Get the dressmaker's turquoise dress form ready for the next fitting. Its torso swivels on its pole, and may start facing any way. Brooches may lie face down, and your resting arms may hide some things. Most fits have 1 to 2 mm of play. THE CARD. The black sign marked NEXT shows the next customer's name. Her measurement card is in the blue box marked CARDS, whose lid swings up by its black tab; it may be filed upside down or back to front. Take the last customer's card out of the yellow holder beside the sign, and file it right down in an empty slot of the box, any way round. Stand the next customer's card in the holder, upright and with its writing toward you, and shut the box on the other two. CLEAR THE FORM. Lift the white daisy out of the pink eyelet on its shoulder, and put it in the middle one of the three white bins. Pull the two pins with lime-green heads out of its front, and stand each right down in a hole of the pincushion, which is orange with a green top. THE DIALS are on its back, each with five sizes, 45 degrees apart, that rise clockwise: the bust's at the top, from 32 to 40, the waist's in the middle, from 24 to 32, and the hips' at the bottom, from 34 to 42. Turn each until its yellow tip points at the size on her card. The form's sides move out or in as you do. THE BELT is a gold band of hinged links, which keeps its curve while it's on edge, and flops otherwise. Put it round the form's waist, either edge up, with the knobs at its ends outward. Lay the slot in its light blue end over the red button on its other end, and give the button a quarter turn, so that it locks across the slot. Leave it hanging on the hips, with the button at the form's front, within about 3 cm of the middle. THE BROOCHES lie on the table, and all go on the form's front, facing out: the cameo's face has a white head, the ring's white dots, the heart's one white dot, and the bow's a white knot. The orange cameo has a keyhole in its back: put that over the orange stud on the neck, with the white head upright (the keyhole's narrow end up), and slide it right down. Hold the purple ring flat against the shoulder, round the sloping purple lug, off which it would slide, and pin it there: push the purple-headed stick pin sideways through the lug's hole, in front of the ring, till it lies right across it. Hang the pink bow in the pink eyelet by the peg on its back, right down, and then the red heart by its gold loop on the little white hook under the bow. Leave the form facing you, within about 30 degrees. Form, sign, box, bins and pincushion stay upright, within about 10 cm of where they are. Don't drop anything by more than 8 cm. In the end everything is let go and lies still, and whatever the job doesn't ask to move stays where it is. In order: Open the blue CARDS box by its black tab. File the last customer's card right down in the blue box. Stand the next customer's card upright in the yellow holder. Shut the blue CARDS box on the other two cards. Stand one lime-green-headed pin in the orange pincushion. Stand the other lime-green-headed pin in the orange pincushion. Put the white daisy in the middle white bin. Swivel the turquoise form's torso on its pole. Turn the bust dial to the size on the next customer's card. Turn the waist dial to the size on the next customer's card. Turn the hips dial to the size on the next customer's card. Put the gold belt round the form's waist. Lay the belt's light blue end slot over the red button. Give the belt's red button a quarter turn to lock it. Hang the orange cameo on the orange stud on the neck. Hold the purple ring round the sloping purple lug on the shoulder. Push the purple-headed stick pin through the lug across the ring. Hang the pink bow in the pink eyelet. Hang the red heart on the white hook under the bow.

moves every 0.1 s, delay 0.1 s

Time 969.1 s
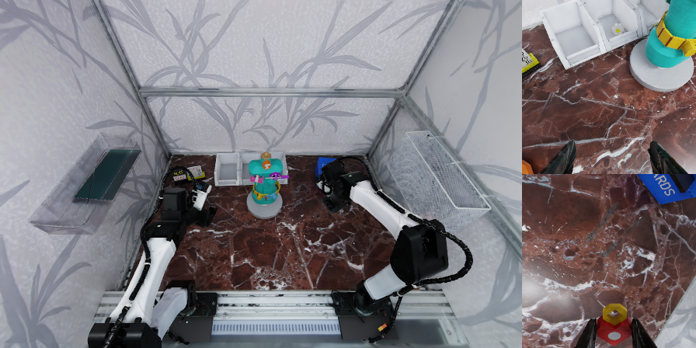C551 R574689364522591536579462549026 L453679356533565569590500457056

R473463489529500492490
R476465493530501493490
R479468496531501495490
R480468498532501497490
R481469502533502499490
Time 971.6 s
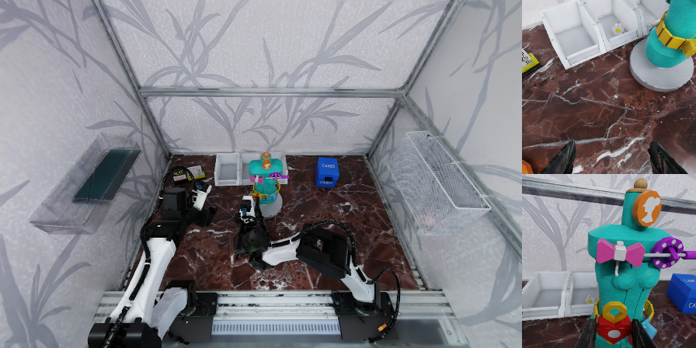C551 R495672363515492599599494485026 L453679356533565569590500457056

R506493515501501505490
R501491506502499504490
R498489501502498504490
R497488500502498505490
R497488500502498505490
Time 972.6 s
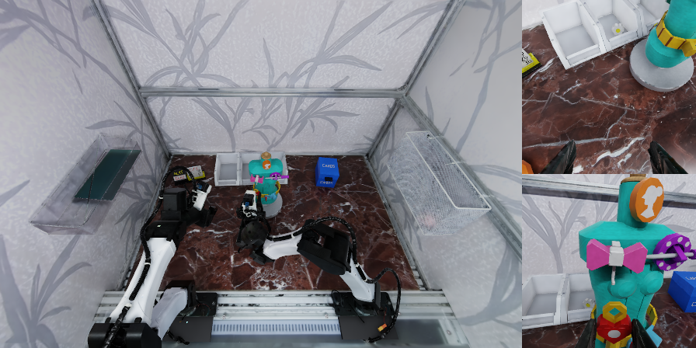C551 R497672368517493598598496483026 L453679356533565569590500457056

R501494499
R501497499
hold
hold
hold
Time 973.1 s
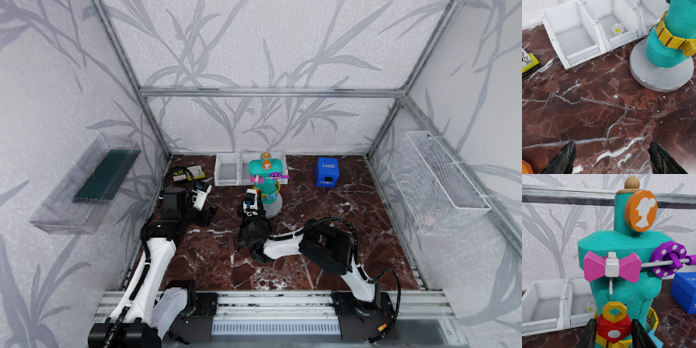C551 R497670367517492598599500483026 L453679356533565569590500457056

hold
hold
R500502503
R499502506
R499501507
R500501510
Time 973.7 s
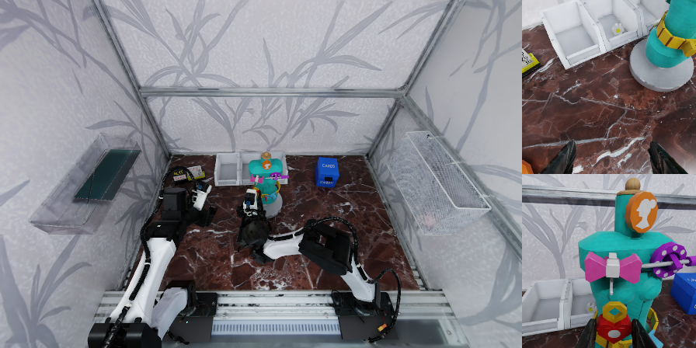C551 R497669367516492598599499484026 L453679356533565569590500457056

R500502511
R501503510
R502503508
R501503506
R501503505
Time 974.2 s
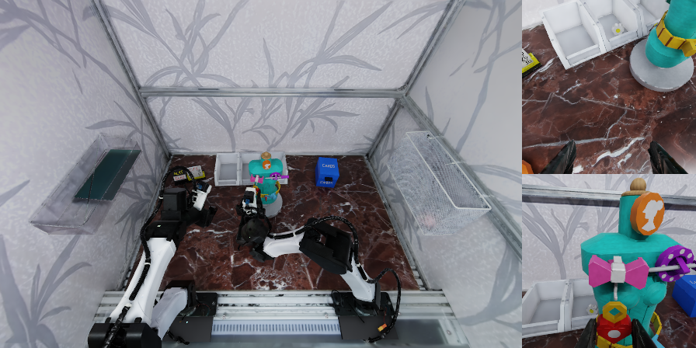C551 R497669369516492598599498484026 L453679356533565569590500457056

R501502504
R502502504
R502502504
R501502503
hold
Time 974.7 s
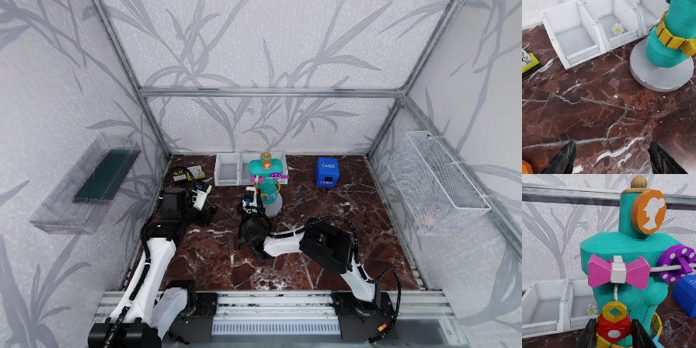C551 R497670370516492598599498484026 L453679356533565569590500457056

hold
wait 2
R501501501
R502500503
R502500504
R502500504
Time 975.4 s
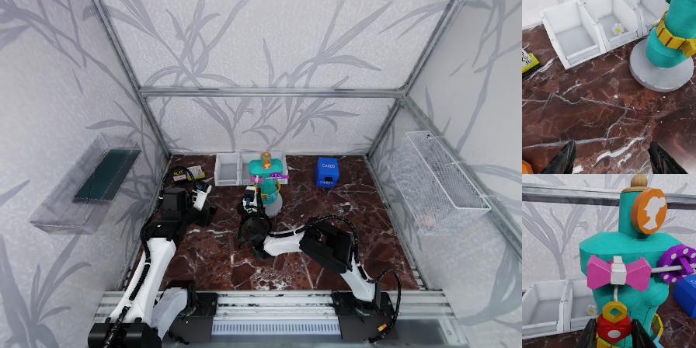C551 R497670371516492598599499484026 L453679356533565569590500457056

R502500504
R502499503
R502499504
R502498505
R502498506
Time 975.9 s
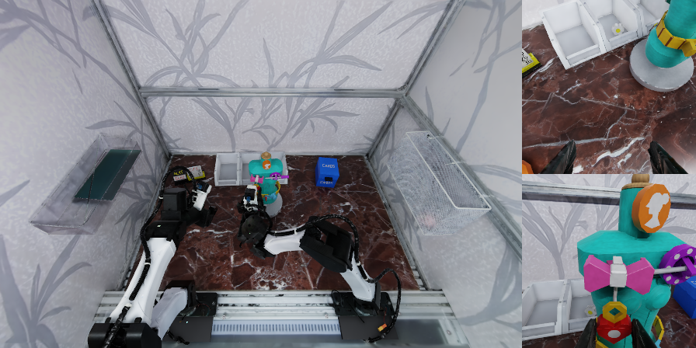C551 R498670372516492598599498484026 L453679356533565569590500457056

R502497507
R502499507
R500500500
hold
hold
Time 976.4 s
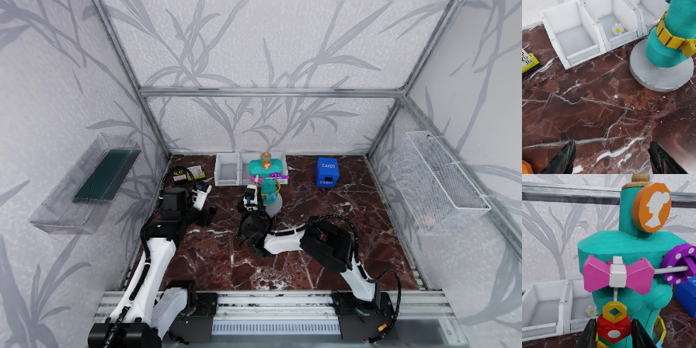C551 R497670372516492598599499484026 L453679356533565569590500457056

hold
R499499497
R498498494
R497498492
R499499491
R499500488
R499501486
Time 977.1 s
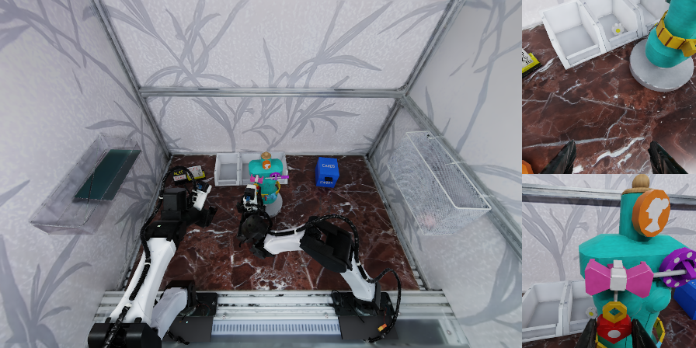C551 R497669371515492598599499484026 L453679356533565569590500457056

R500502489
R502504492
R503505495
R503505496
R503506496
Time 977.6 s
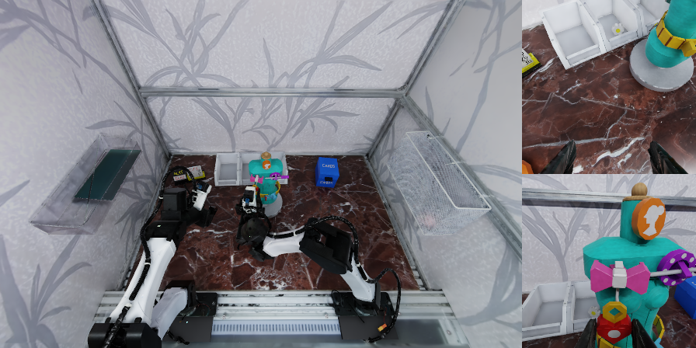C551 R496668369515491598599500485026 L453679356533565569590500457056

R502506496
R502506496
R501505497
R501505498
R501505500
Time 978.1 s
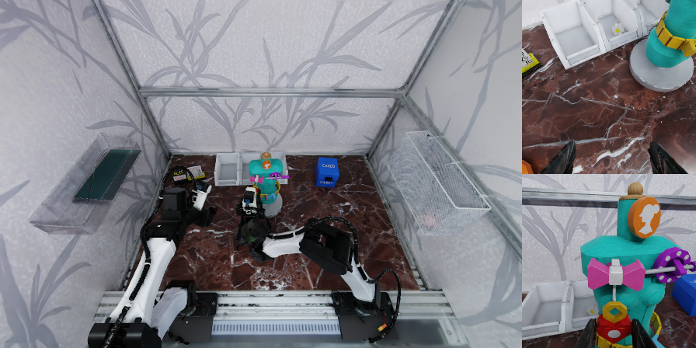C551 R497669368517492598599500483026 L453679356533565569590500457056

R500504500
R500502500
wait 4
R500501503
R501501506
R502501509
R502501511
R501501511
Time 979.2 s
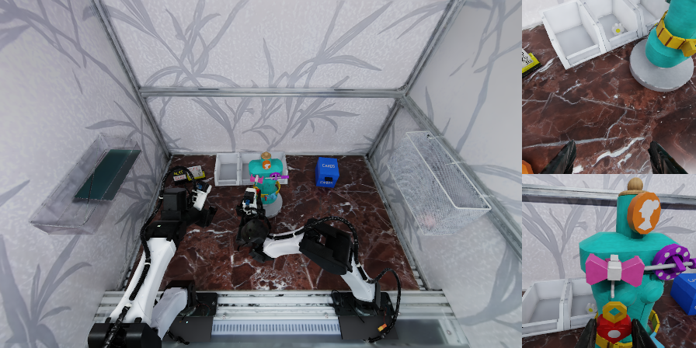C551 R497670369517492598599499483026 L453679356533565569590500457056

R501500510
R499499507
R498498505
R498498504
R498498504
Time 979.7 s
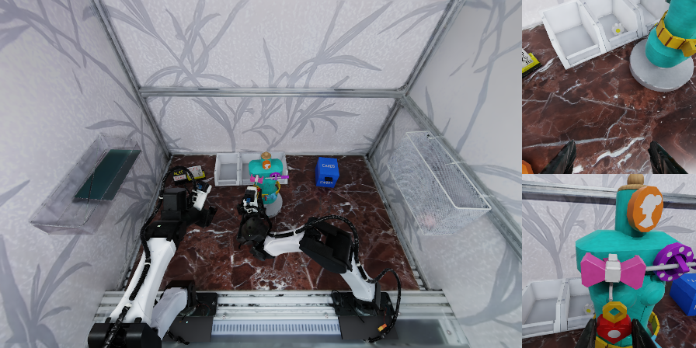C551 R498670370517493598598498482026 L453679356533565569590500457056

R498498504
R499498503
R500498503
R500497501
R500497500
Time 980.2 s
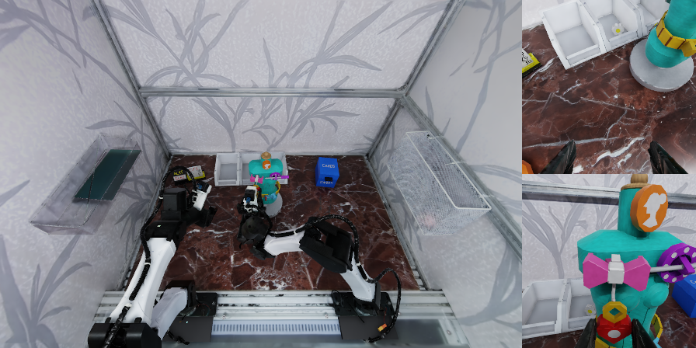C551 R498670371516492598599498484026 L453679356533565569590500457056

R500497500
R500497500
R500497500
R500497500
R500497500
R500497500
R500497500
R500497500
R500497500
R500498500
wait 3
R501499500
R501498501
R501498501
R501498501
R501498501
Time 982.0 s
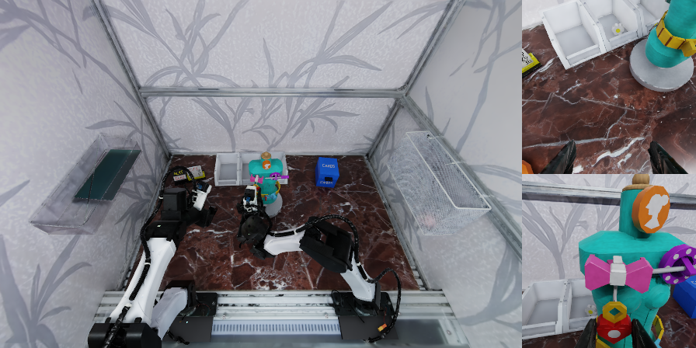C551 R497670371516492598599498484026 L453679356533565569590500457056

R501498500
R501498500
R501498500
hold
hold
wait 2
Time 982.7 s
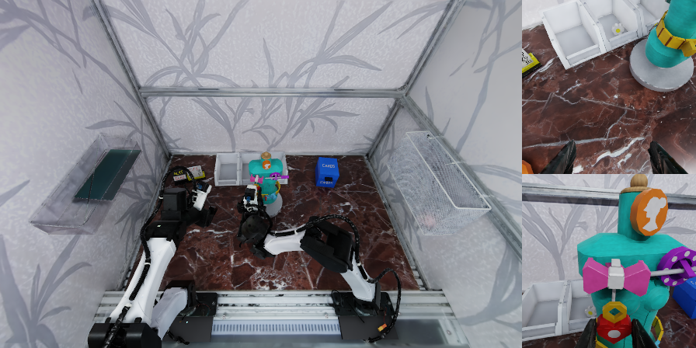C551 R498670372516492598599499484026 L453679356533565569590500457056

hold
R500500502
R501499503
R501499504
R500499505
R500499506
R499499506
R499500505
